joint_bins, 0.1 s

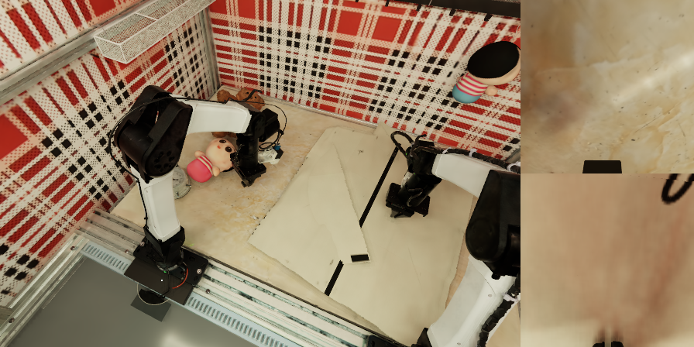R joints 12 118 83 -55 0 16, 372 -228 24, -1 0 -100, -8 -100 0, 6. L joints -18 102 69 -59 -1 17, 287 212 59, -5 2 -100, -57 -82 2, 17. Camera -116 -7 700, 55 24 -80, 40 -92 0

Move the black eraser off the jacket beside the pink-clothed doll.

129 129 130 127 128 131 0 130 122 122 128 128 128 5
